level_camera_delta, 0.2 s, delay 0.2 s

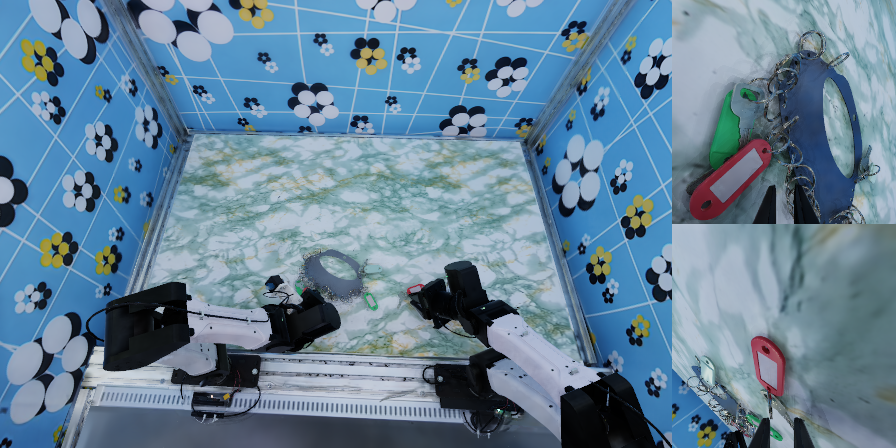R 191 894 293, -51 77 38, 31 58 -75, 14. L -61 890 301, 19 68 71, 62 -65 45, 11. Camera 918, -1 87 50, 100 1 0

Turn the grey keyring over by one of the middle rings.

R500497504502501499499 L500500500500500500499
